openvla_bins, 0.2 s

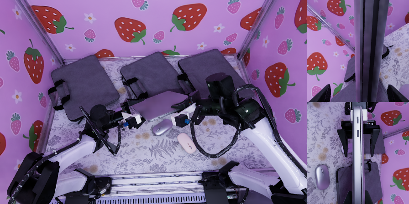R 81 24 664, -78 7 62, -28 -93 -25, 14. L -37 29 763, 92 -33 20, 28 93 26, 74. Camera 910, -2 -49 -87

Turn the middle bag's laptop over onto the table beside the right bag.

128 128 128 128 128 128 0 112 135 126 127 128 128 205
